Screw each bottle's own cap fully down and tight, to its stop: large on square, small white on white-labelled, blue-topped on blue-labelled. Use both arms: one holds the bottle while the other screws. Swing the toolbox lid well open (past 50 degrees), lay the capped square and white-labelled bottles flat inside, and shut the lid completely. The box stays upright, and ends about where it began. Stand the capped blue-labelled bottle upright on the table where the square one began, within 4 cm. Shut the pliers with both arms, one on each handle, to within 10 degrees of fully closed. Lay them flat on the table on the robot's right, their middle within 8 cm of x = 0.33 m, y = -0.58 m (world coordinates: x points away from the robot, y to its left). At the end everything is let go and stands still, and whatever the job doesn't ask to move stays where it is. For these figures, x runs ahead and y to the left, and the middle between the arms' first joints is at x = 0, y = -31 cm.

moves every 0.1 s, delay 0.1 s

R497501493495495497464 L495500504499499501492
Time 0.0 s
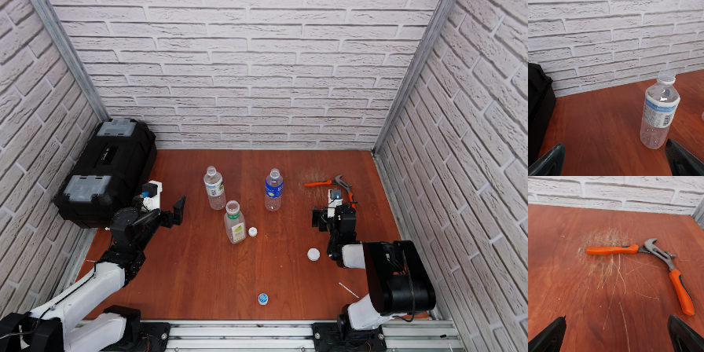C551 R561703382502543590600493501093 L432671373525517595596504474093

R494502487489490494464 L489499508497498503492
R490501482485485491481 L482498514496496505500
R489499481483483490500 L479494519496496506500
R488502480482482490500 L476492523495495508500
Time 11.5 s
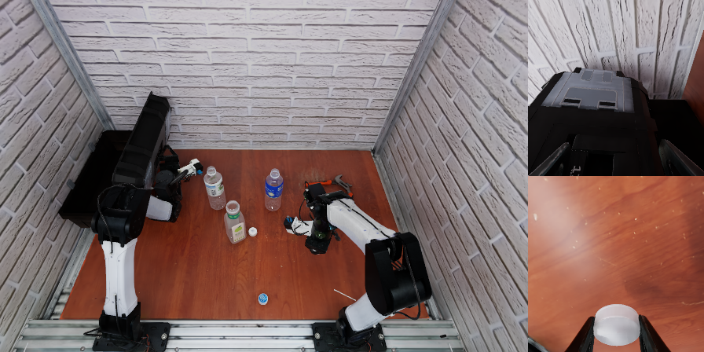C551 R546706345500600499542501591039 L415685430473493596484599502086

R495482498505497502490 L521471507491498503500
R490467496509495503490 L524474506485497503500
R484454493513491504490 L526482506477495504500
R478440491517488506490 L528480490474498499500
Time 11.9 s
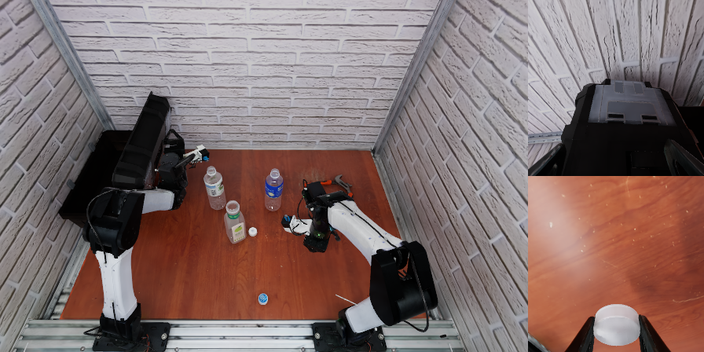C551 R542699344496600508537494593039 L423669433471501596483598494091

R478434491519488506490 L530474471477502493500
R482443491516489505490 L519490457481504488500
R485452491513490503490 L509506456485504486500
R489460493511491502490 L505524459486505486500
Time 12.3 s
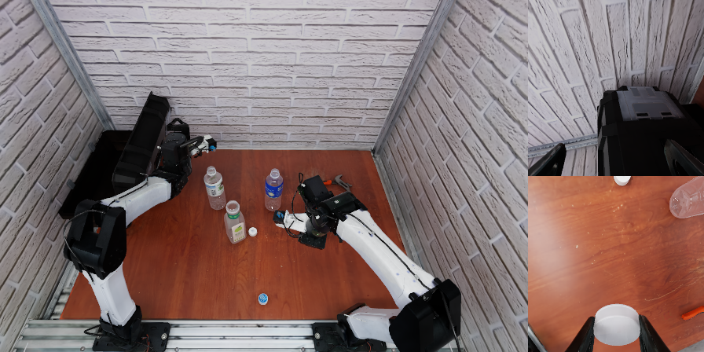C551 R533679342485595526525478594039 L432653422477513596493599485091

R488460495511491502490 L506532461487506487500
R487458497512491502490 L508525461490507485500
R487458497513492502490 L510514462493508484500
R487458498513492502490 L512507461495509483500
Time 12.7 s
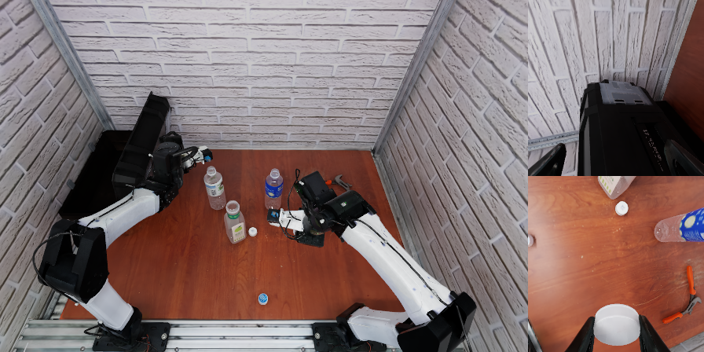C551 R527667340477591534516469594039 L431658409484525595506597476091

R487458498514492503490 L512506461496509483500
R487458500514492503490 L512510461495509484500
R486457500514491503490 L513512461495509484500
R485456501514491503490 L513512461494509484500
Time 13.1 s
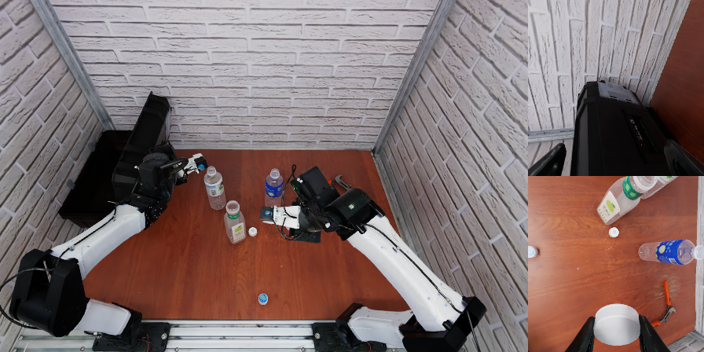C551 R521656339470587540509461592039 L433656398494526596519595476091

R485458502513491503490 L513512462494509484500
R483460504512491503490 L513512462494509484500
R482462505512491502490 L513514463493509484500
R481463504512491503490 L513517464493509484500
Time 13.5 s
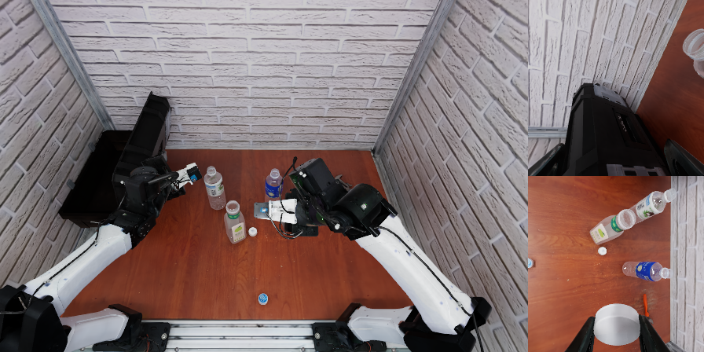C551 R514641338459579546501450586039 L435654384507526596534590473091

R481461504512491503490 L513519466492509484500
R481460504512491503490 L513522468492510485500
R481460505512491504490 L513522470491510485500
R483465504512492503490 L515527470490511483500
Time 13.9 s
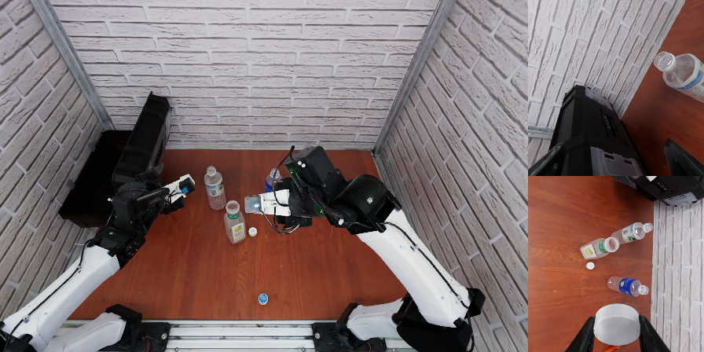C551 R507630338451572548495442581039 L437655374517526595545584469091

R484469503511492503490 L516530469489512481500
R489479502508494502490 L518539472488513479500
R495488504505497501490 L518543476487514479500
R498495503503499500490 L518547485487514479500
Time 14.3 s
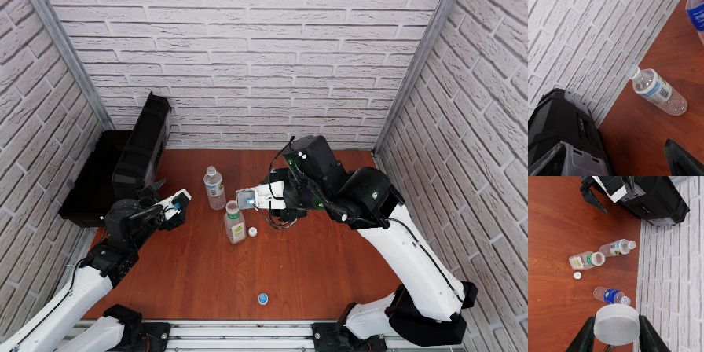C551 R503622338445566550491435576039 L440662364533528590556571458091

R499496503 L520546492488515478500
R499496503 L517530496492512483500
R499495503 L519528498493512484500
R499495503 L521528498494513483500
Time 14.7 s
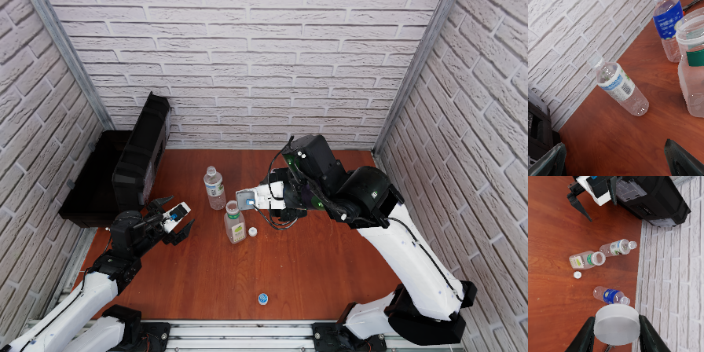C551 R503622338445567550489435575039 L444676361547532582563554444091

R499495503 L517524499496511486500
R499496503 L519527497494512485500
R499496503 L523523496495513483500
R499497503 L528526494493514481500
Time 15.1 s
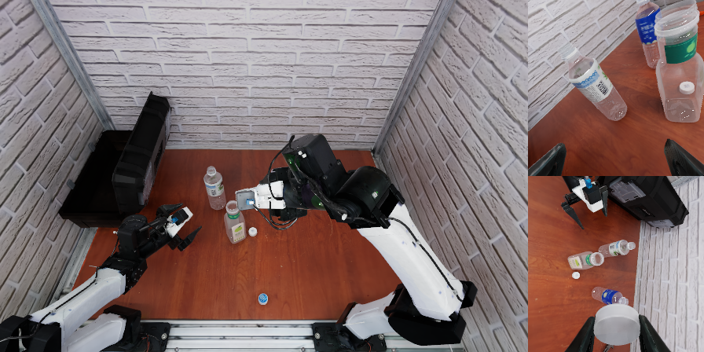C551 R503621339444566550489434575039 L448686360559531575564539434091

R500498502 L531528491491515480500
L532518489493515481500
L532508489496515482500
L529502489497513485500
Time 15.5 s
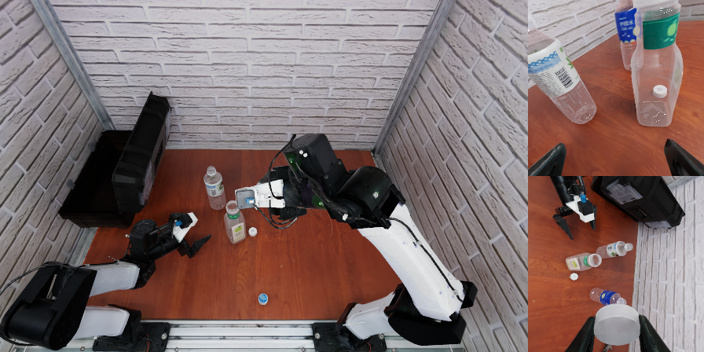C551 R502620339443565551490433574039 L456698358573529562560516421091

L520498491499510489500
L517500491499508491500
L515504491498507493500
L515510490496507494500
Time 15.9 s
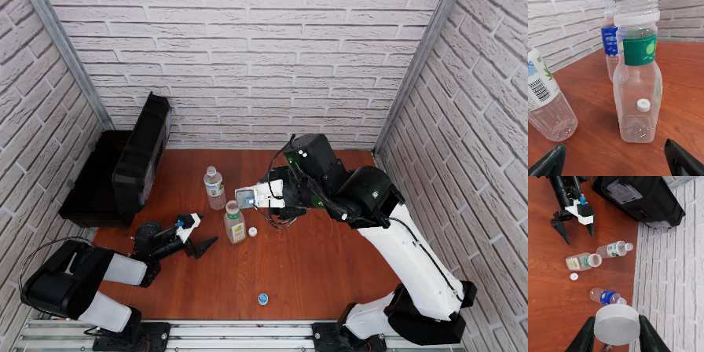C551 R502621339444565551490433574039 L462697357580521556555509417091

L513509491496507495500
L511508492497506496500
L511508492497506496500
L511509492497506496500
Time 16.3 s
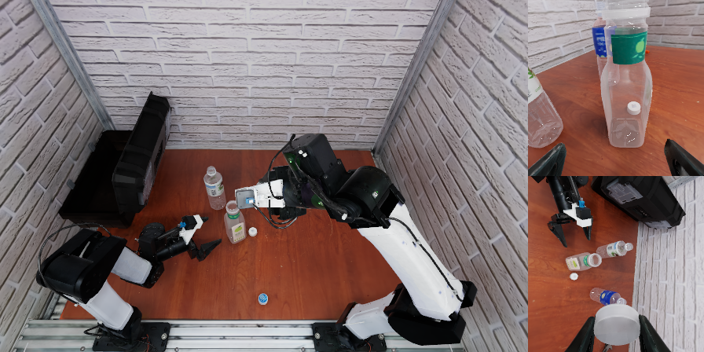C551 R502621339444565551490433574039 L464698356583519552552503415091

L510509493497505497500
L508506494498504498500
L506503496500503499500
L504504496
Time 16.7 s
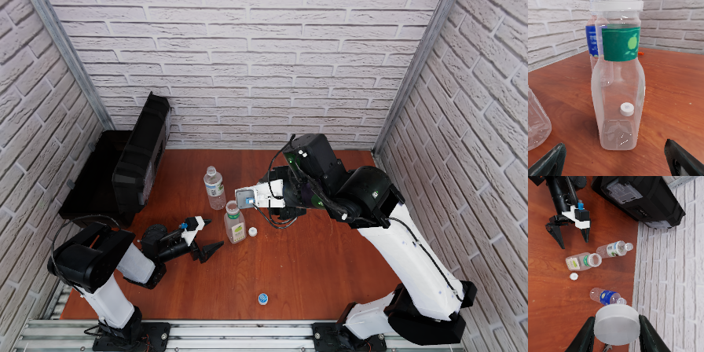C551 R502621339444565551490433574039 L466699355585518549550500413091

L503506496
L503507496499503500500
L503508496498503501500
L503507496
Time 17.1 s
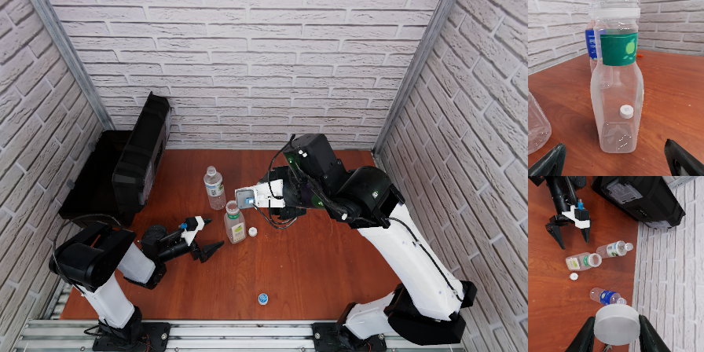C551 R502621339444565551490433574039 L466700354586517548549500413091

L502503498
L501503499
L500503500
hold
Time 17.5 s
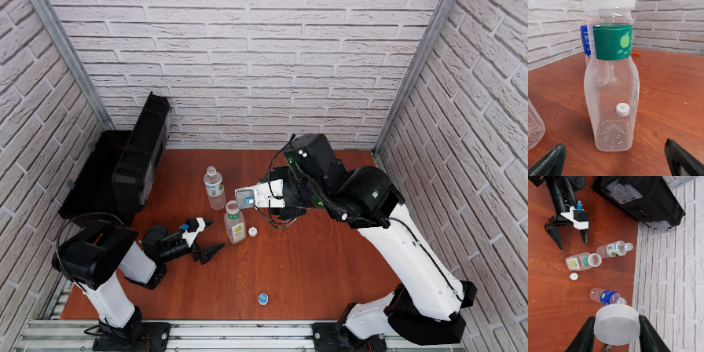C551 R502621339444565551490433574039 L467700354587518547548499412091

hold
hold
hold
hold
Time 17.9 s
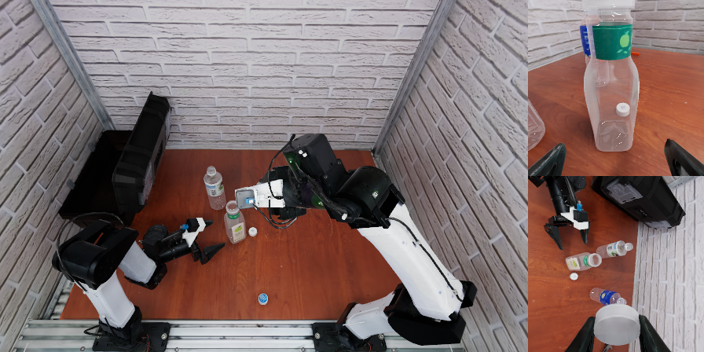C551 R502621339444565551490433574039 L467700354587518547548500412091

L510503506500499499500
L520504512501498498500
L527503518502496497500
L526497521503494496500
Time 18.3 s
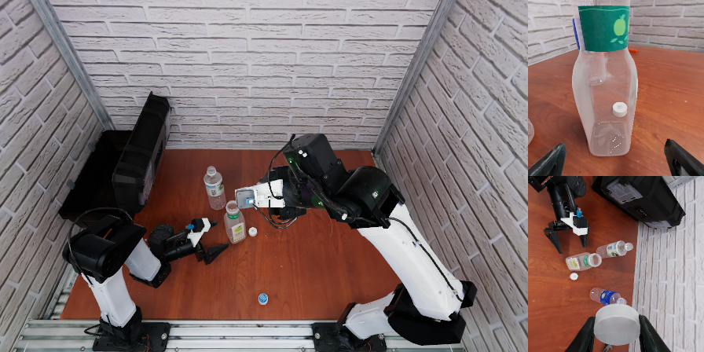C551 R502621339444565551490433574039 L473704355588519544545498411091

L521492522504493495500
L517492521504492495500
L512494518503493496500
L509495514502494497500
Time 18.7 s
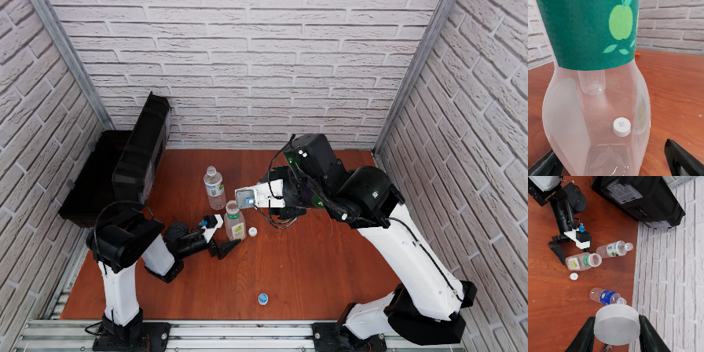C551 R502621339444565551490433574039 L481704360587516547548500412091

L506494512502495497500
L504494509501495497500
L501496506501496497500
L500495505501496497500
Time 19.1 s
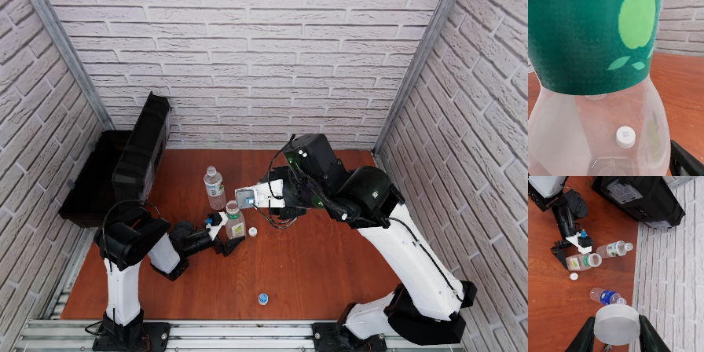C551 R502621339444565551490433574039 L483704362586515549549500413091

L499495504501497497460
L499493504501497498460
L499493503501498498474
L499494503501498498488
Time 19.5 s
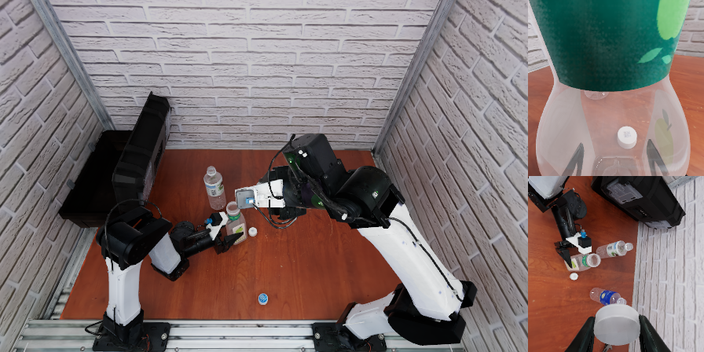C551 R502621339444565551490433574039 L483705362585515550550500414059

L500494503501498498488
L500494502501499498488
L499484501
L498474500502499499490
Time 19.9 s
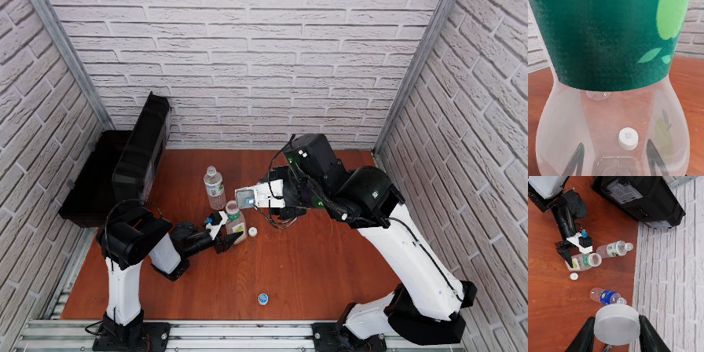C551 R502621339444565551490433574039 L483704363585514551552499414058

L497463500507497504490
L496461500511495510490
L496473498512493516490
L495487499512492520490
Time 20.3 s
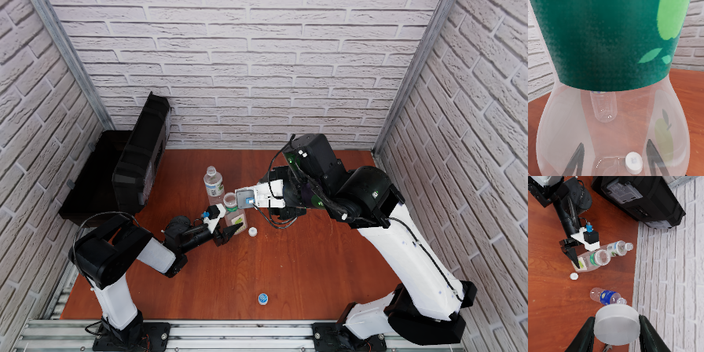C551 R502621339444565551490433574039 L483689364583507555554509416058

L494493501511491522490
L493490503512490522490
L494477503515490522490
L494468503517491521490
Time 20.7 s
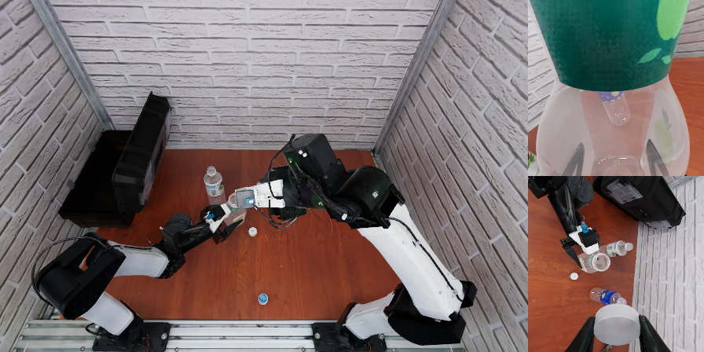C551 R502621339444565551490433574039 L483681363578512562557529423058

L493463502517491521490
L491462502517491521490
L491461501516491522490
L491460501516491522490
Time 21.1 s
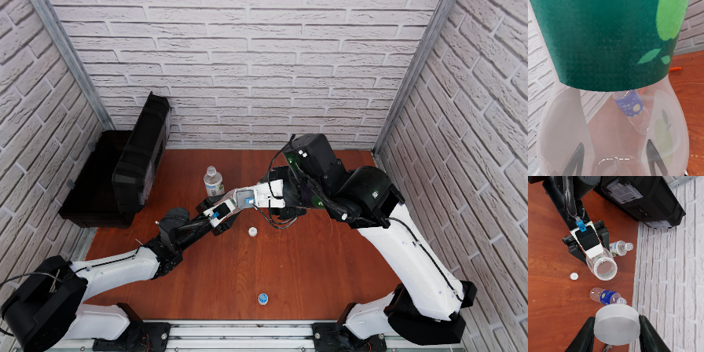C551 R502621339444565551490433574039 L482666363571509570557552436059

L491458500516491522490
L491458499516491522490
L492475500511493518490
L493491501505495513490
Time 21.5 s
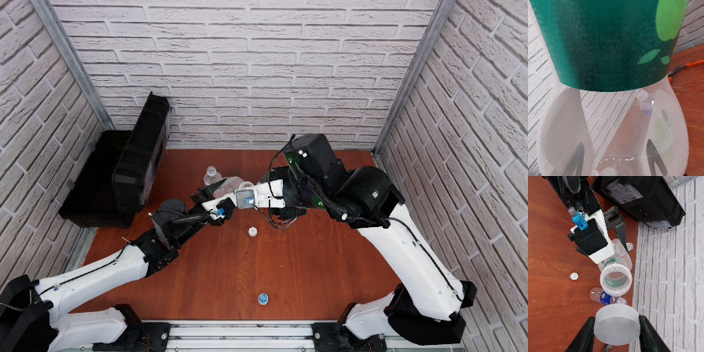C551 R502621339444565551490433574039 L481648362564504577551572454059

L494506501501497509490
L496507500499498507490
L497503500500499504490
L498501499500500503490
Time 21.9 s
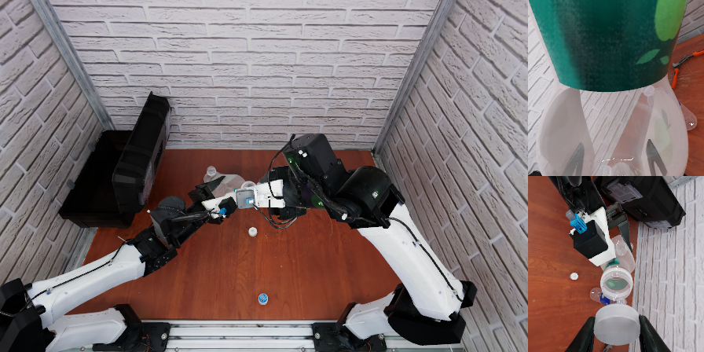C551 R502621339444565551490433574039 L480650363561509579547576455059

L499498499
L499496499
L499495499
L499495500
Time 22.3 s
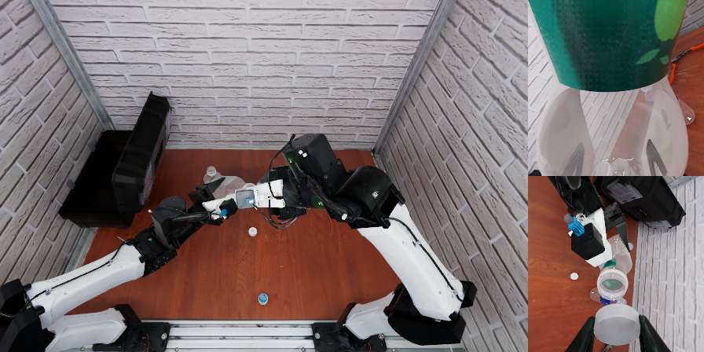C551 R502621339444565551490433574039 L480650363561510579545577455059

L500496500
L500497500
hold
hold
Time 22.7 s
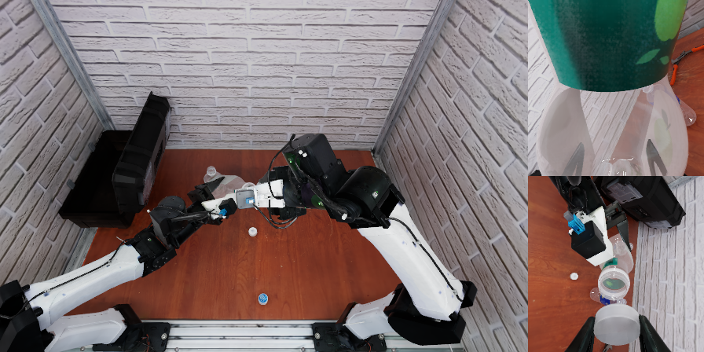C551 R502621339444565551490433574039 L480649363561509579546577455059

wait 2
R493504500505495496490
R486508500509490491490
R483511503514485488490
R483510508517482487490
R486509511519481486490
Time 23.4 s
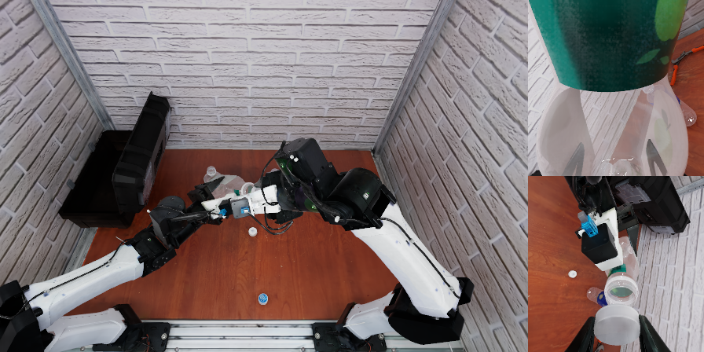C551 R500624339445567550478431569039 L480649362561509579546577455059

R487505511520480486490
R488502509520480486490
R490502508520479486490
R490504508519479485490
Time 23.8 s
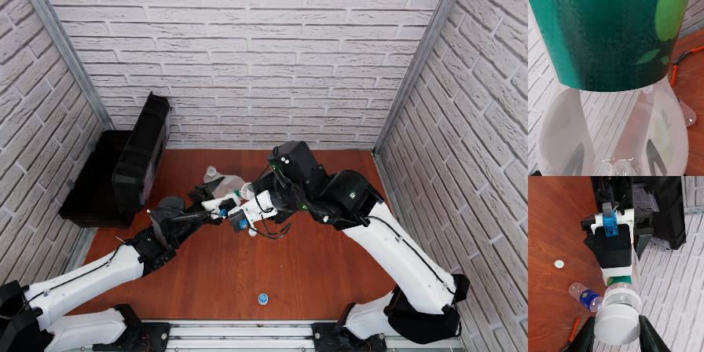C551 R497627341445566550457426551039 L480649362561509578546577455059

R490507507519479484490
R491508507514485488490
R491507508509490492490
R492506506505494496490 L502497500
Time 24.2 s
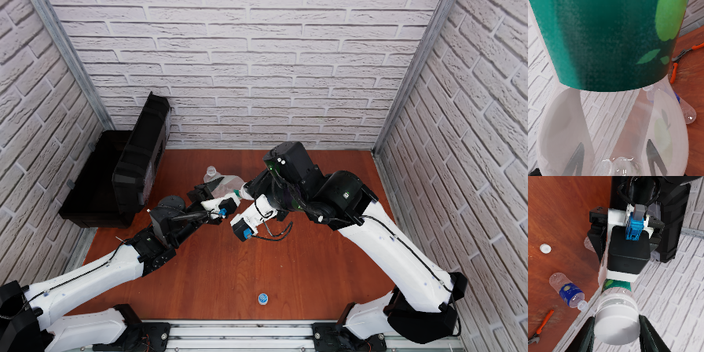C551 R496628343445565552441426531039 L479650363560511579546577455059

R493505504503496497490 L503497499
R492505504489510510490 L503497499
R493505504477525522490 L503497499
R492505504466537532490 L503497499
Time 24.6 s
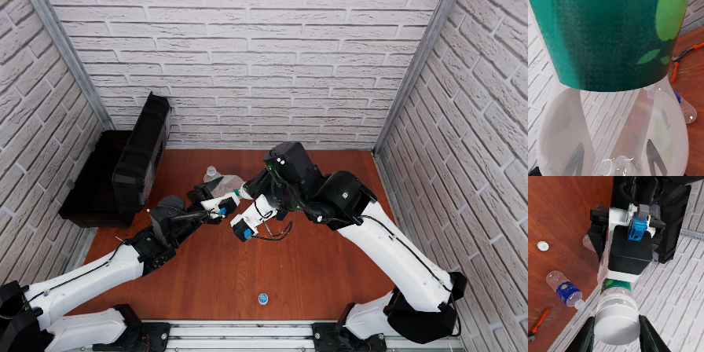C551 R496628344445565552447424538039 L479650363560511580546577455059

R492505504460544537490 L503497499
R492506504457547540490 L503497499
R492506505455549541490 L503497499
R492506504454549542490 L503497499
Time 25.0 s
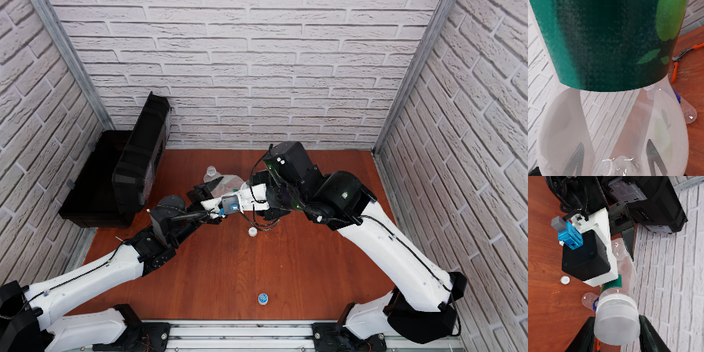C551 R495627344444564553500436577039 L479650363560511579546577455059

R492506504454550542490 L502497499
R492506504453549543490 L502497499
R492506504453549543490 L502497499
R493506503454549543490 L501498499
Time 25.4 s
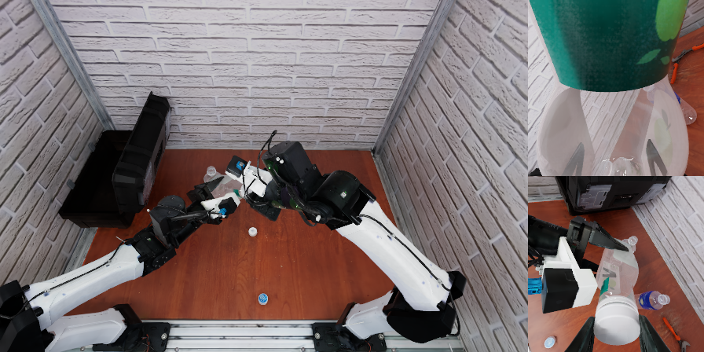C551 R494627344445564554552475582039 L479650363560510579546577455059

R493506503453549543490
R493506503453549543490
R493506503453549543490
R492507502453549543490
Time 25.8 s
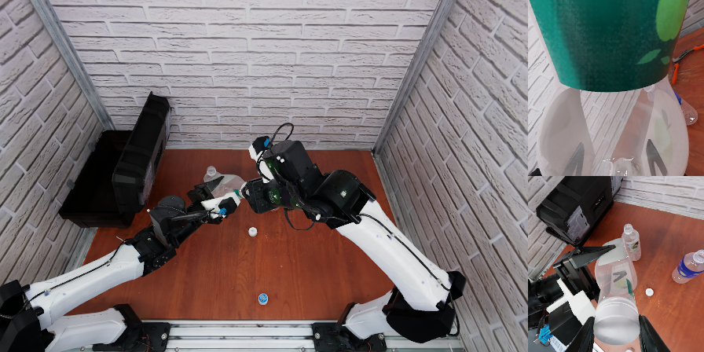C551 R494627345446564554584539538039 L479649363560509579546577456059

R492507502454549543490
R492508502454549543490
R493508503454548542490
R493509503453549543490
